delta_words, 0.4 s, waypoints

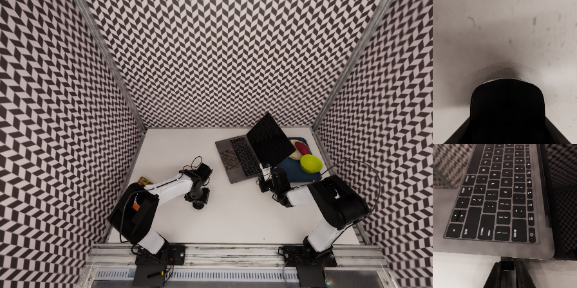R 216 858 459, -29 64 71, 93 3 36, 13. L -107 844 341, 3 99 10, 98 -1 -18, 58. Camera 874, -2 78 63, 100 3 0

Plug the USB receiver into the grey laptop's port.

R right 7 down 1 away 4 tipaway 1 cw 1 tipright 1 close 13 L right 0 tipaway 0 close 40
